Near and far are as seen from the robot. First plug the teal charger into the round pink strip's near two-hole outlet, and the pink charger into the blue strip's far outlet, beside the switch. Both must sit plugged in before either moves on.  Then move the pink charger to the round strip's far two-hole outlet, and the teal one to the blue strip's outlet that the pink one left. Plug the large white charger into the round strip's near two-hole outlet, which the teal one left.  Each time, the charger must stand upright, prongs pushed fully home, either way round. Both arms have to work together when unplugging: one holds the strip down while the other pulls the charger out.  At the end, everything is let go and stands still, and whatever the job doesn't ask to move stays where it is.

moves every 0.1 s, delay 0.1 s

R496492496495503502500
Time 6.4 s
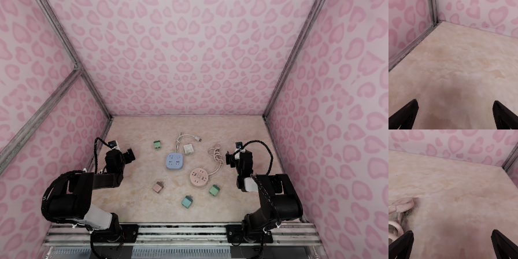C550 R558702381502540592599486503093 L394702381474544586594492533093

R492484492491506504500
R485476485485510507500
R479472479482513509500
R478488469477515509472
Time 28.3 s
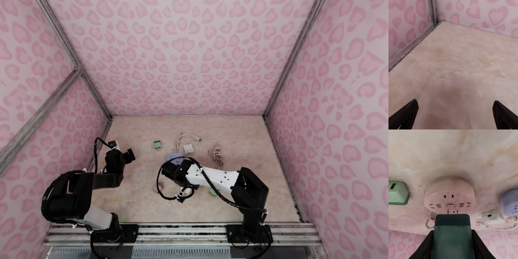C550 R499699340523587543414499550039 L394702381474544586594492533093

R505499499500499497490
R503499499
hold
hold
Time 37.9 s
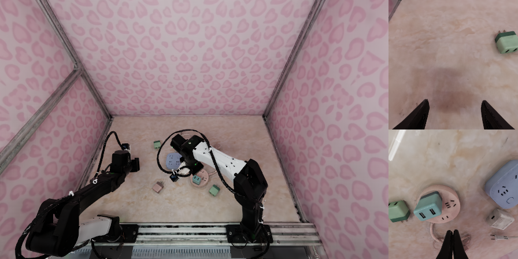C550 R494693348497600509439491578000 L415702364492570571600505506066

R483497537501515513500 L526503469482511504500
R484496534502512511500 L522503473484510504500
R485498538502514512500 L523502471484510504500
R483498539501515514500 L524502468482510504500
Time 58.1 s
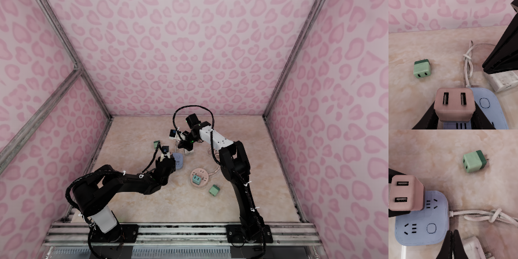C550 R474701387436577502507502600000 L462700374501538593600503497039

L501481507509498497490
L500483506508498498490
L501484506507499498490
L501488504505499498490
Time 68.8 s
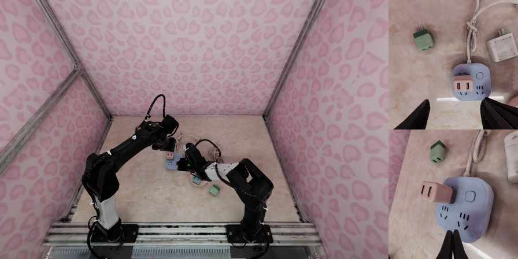C550 R474707364435561545574565519000 L460689374496596528600506493064

R498487512502516510500 L509514506495495495500
R498490510502514508500 L510511509498495495500
R499493508502512507500 L509510510499496496500
R499494507502510506500 L508509511500497497500
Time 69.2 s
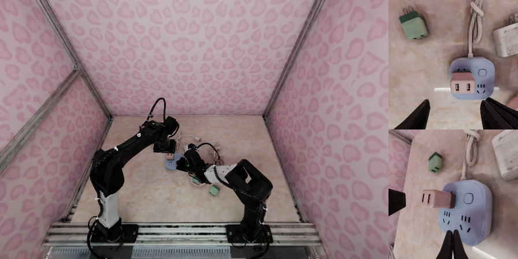C550 R474706365437557552571570510000 L461694373497598519600503496064

R499496506502509505500 L508506511501497497500
R499497506502508504500 L508505512502497497500
R499498505502508504500 L508506512502497497500
R499500505502507503500 L508506512502497497500
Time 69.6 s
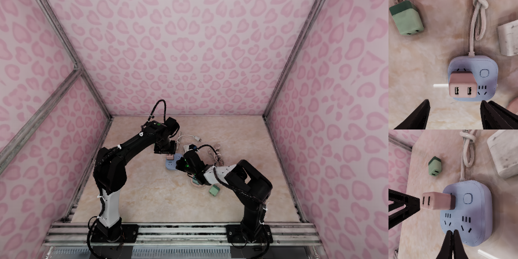C550 R473706365438556554569572505000 L461697373498599515600503497064

R499500505502506503500 L508504512503497498500
R499498505502505502500 L507501512504497498500
R499497505503505502500 L507499512505497498500
R499497505503504502500 L507498512505498498500
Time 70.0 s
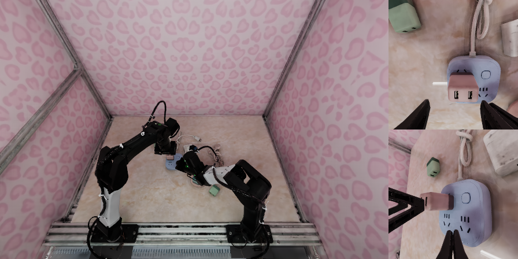C550 R474706365438556555569573503000 L461699373498599513600502498064

R499496505503504501500 L507498512505498498500
R500497504503503501500 L507498512505498498500
R500498503502502501500 L507498511505498498500
R500499502 L505499509504499499500
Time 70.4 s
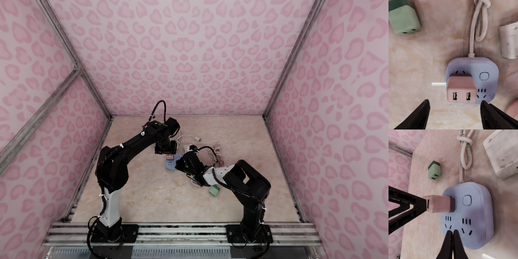C550 R473705366439554558568573503000 L462698375499599514600501499064

L504499506503500499500
L502499504
hold
hold
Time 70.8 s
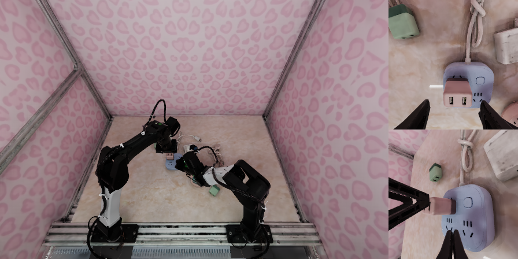C550 R473705366439554559568574503000 L462698376500599516600500500064

hold
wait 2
R497505500 L501508499
R494508500 L503515498500499500500
R493509500 L503519498
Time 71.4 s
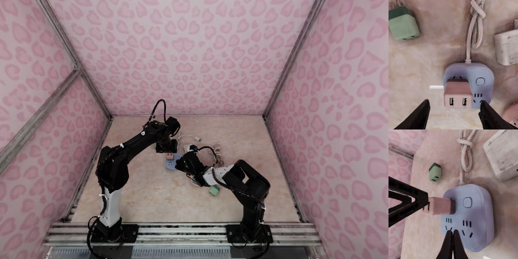C550 R473706366440554559568573502000 L463698376500599517600500500064

R492506501501499500500 L501522496
R493500504 L501520496
R494498506 L501518496
R494497507502499502500 L501516496
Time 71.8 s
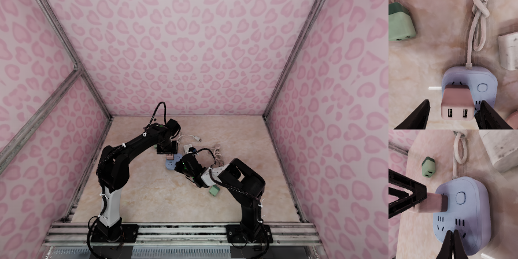C550 R472711365440556557569572502000 L463703377500598517600500501064

R494496506502499502500 L500515496
R493496507 L500515496
R493498507 L500516495
R494498506 L500514495
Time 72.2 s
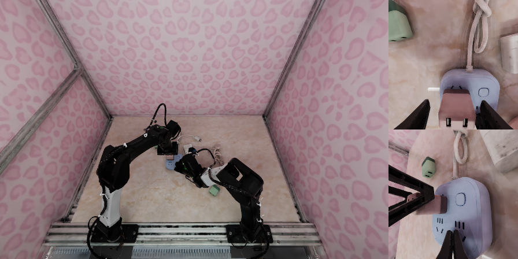C550 R471711366439555558568573502000 L463706377500598518600500501064

R495498505 L499512494
R497499503 L499509494
R497499503 L499508494
R497499503 L499507493
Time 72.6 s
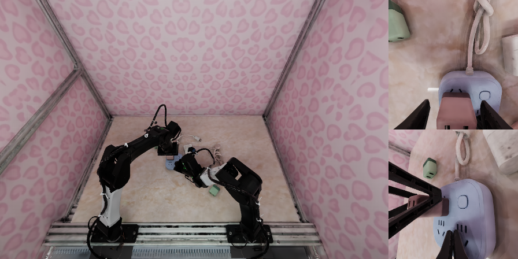C550 R471711367439554558568574503000 L463707377500598518600499501064

R497499503 L499507493
R498499503 L499506494
R499499501 L500503497
hold
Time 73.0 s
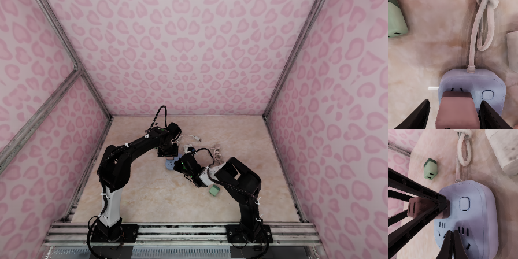C550 R470711367439554558568574503000 L463708376499599517600500501064

hold
hold
R501503499 L500501499500500501460
R501507499500500498500 L500501499500500501460
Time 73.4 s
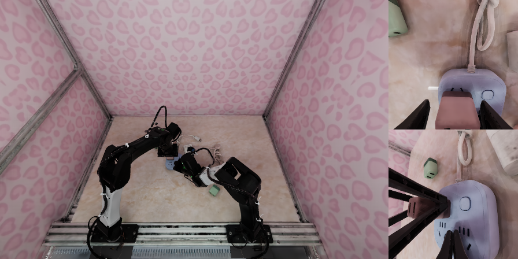C550 R470711367439554558568574503000 L463708376499599517600500501045

R503510497499500498500 L500500500500500500460
R504514496498500497500 L499500500499499500462
R505514496497500497500 L499500500499499500462
R505513496497500497500 L499500500499500500462
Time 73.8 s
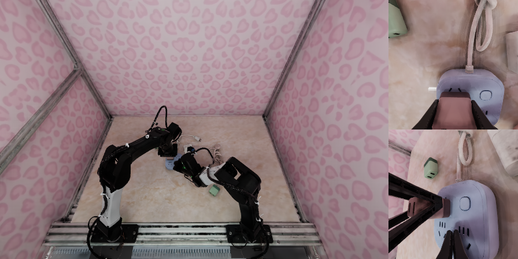C550 R470711367438554558568574504000 L463708376499598517600501501039

R510526491494500493500 L500496500
R515539486491500490500 L501492500
R517541485491500489500 L502486499
R518543484490500489500 L503480499
R518543483489500489500 L504475499
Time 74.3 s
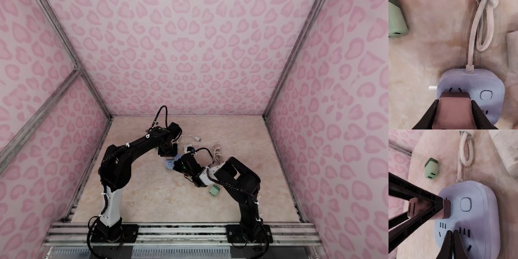C550 R469711368438553558567574505000 L463708376498599516600502502039

R518543483489500488500 L505470499
R518542483489500488500 L505467500
R518541484490501488500 L505465500503500498490
R513529489493501492500 L506467500503501497490
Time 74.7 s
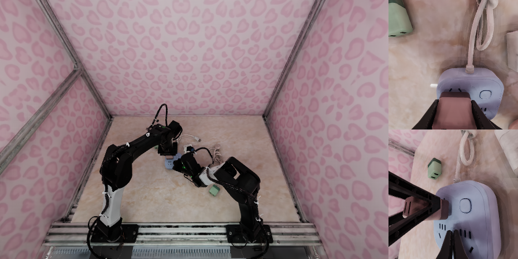C550 R469710368437551558566575506000 L463706376496599514600504502039

R510520493495501494500 L506470499503501497490
R510519494495501494500 L507473499503501496490
R508514495496501495500 L505478498502501497490
R507513495497501496500 L504481498502501497490
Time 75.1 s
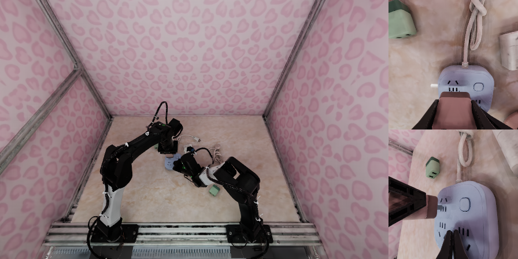C550 R469711367437552557567574505000 L463702376496599514600504502039

R506511496497501496500 L504481500503500496490
R506509497498501497500 L505482500503500496490
R505502498499501498500 L504482501503500496490
R503496499500501499500 L504483501503501497490
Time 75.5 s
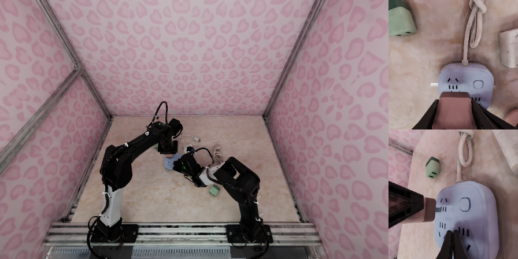C550 R469711367437552557567574505000 L464701376497599514600503502039

R502492500501501500500 L502488501503501498490
R502489501 L501495500
R502487501502501501500
R502484501 L499505500
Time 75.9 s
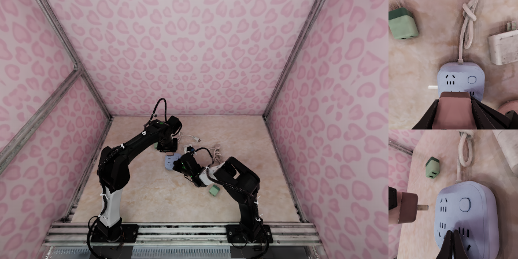C550 R469711368437553557567574505000 L465696376500598518600500502039

R502481501503501502500 L499505500
R501478502503501503500 L499505500
R501476503504501504500 L499505500
R500477503504501504500 L499505500
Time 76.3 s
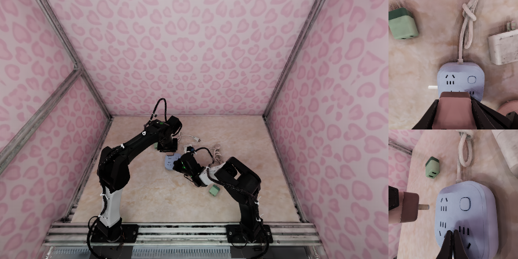C550 R469711367437553557567574505000 L465696376500598518600500502039

R500479502504501504500 L499505500
R500481502504501503500 L499504499
R500482502503501503500 L499503500
R500481502503501503500 L499503500
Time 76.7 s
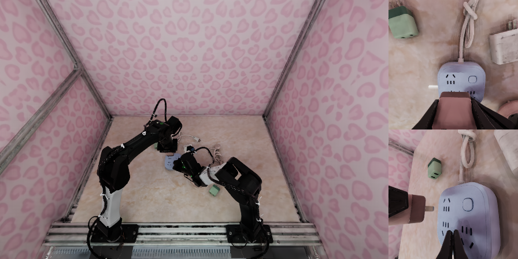C550 R469710367437553557567574505000 L464697376499599517600500502039

R500481502503501503500 L499503500
R500484502503501503500 L499503500
R501491502 L499502500
R501499501
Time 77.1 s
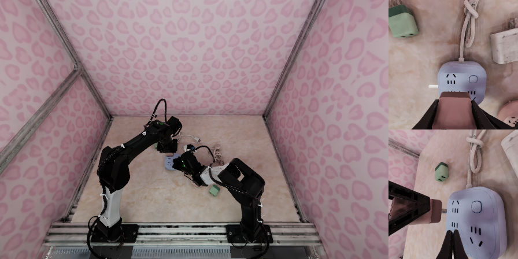C550 R469705368436549559565576507000 L464697375499599517600501502039

hold
hold
hold
hold
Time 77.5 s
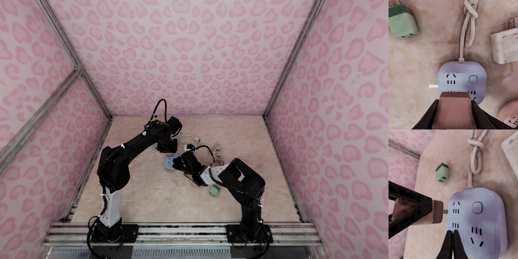C550 R469705368436549559565576507000 L464697375499599517600501502039

R505490499499498496500
R509480497497496491500
R517469493494492486500
R523462493493489484500
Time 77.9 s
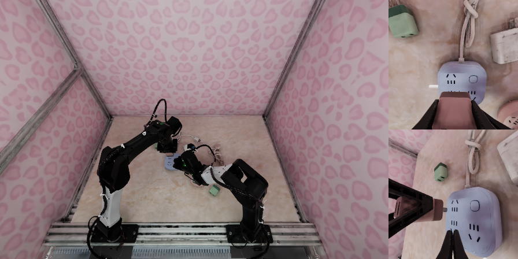C550 R471700368438553558569572507000 L464697375499599517600501502039

R523475490492489484500
R530492483488488483500 L503499499
R536504476484486482500 L506496498500502500490
R538504474483486483500 L507495497500503500490
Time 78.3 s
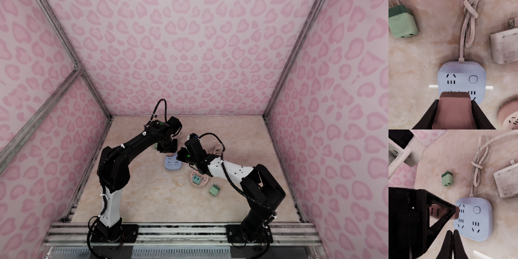C550 R479689368441563551576564509000 L464697375499599517600501501039

R541498476485486487500 L514490496500505500490
R540495474486485490500 L519486495500507500490
R540498473486485492500 L521483494500508500490
R541501472485485494500 L523484489500508500490
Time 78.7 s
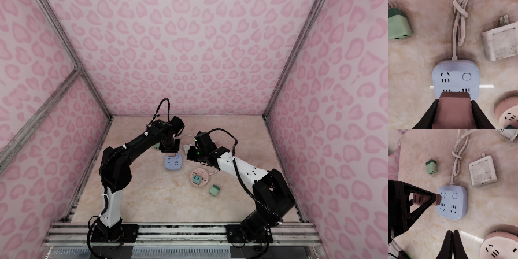C550 R491687365445573541581557509000 L468695375500599517600501497039

R540502471485485496500 L525486486499508500490
R538502471485485498500 L526488485498508501490
R537503470485485500500 L528490486498508501490
R536504469486485503500 L528492485498507501490
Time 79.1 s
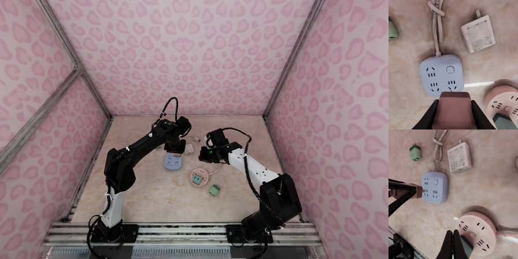C550 R506688361446580527584554509000 L477692372502598518599500488039

R534504469486485505500 L526493484498507501490
R532508468486486508500 L526494484499506500490
R530513466485486510500 L527494484499506500490
R527517465484486511500 L527495485499506500490
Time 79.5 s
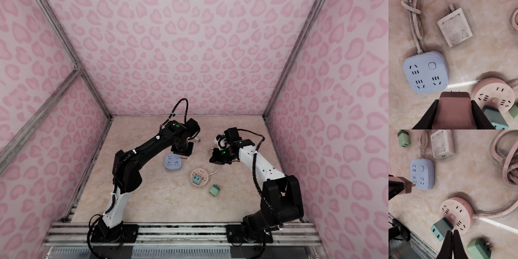C550 R520690358443580516582556510000 L486691367503599517598501480039

R521528462483487515500 L530497485499506500490
R514536461482488519500 L530500484498506501490
R508533464483490519500 L526501485498505501490
R496524471487492519500 L525504484498506501490
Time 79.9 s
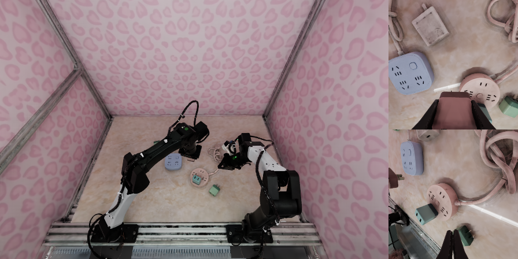C550 R531701351434575502575566508000 L498691363504598517596501471039

R487515478491495518500 L522506484498506501490
R483511481493497517500 L521505486499506500490
R486506487494498514500 L515503489499504500490
R487505490494499512500 L512503491499504500490
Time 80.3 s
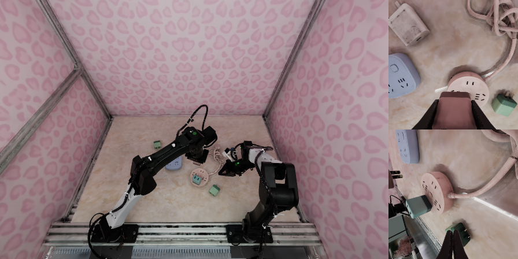C550 R530706347427569497568573508000 L504694360504599516594502465039

R488504491494500511500 L510503494499504499490
R489505488493500511500 L510505495499504499490
R490505488492500510500 L511505494499504499490
R490504488492500510500 L512506494499504499490
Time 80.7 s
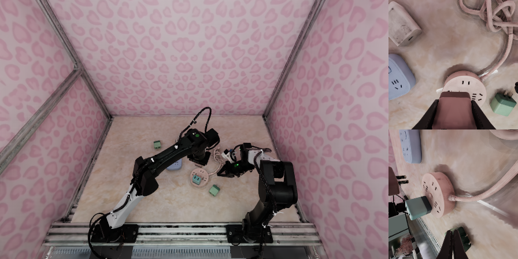C550 R529708347424565497565576509000 L506696358504599515592502462039

R490504488492500510500 L512506494499504499490
R490504488492500510500 L512504495500504498490
R490504488492500510500 L513502496500504497490
R491502489492500509500 L510500497500503497490
